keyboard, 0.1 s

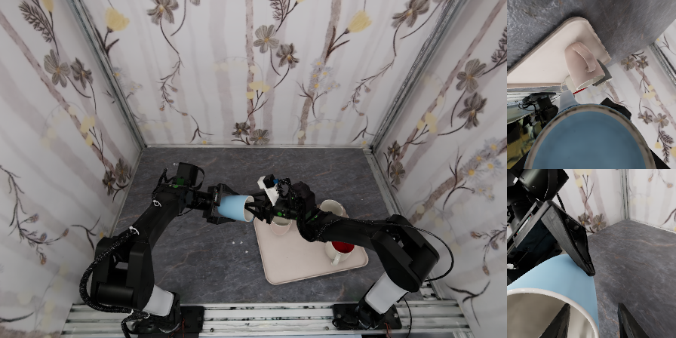R 3 710 443, -92 20 33, 38 27 88, 45. L -52 712 423, 87 48 10, 15 -45 88, 79. Camera 900, 2 77 64, 100 -2 0

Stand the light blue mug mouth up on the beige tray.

R> x4 L> x42
